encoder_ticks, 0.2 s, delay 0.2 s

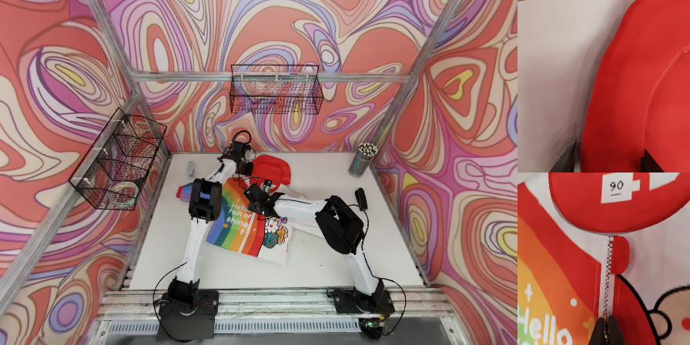R joints 50 127 89 -22 18 61, 378 64 38, 55 16 -82, -20 -93 -31, 3. L joints -16 151 129 -35 8 -1, 603 115 23, 49 -28 -83, -32 -94 12, 42. Camera -126 66 878, 64 -1 -77, -1 -100 0
2620,3489,3064,1793,2251,2747,3,1861,3763,3517,1647,2138,2041,42

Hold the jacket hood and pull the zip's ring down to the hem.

2729,3429,2977,1775,2295,2861,0,1861,3763,3514,1647,2138,2041,35
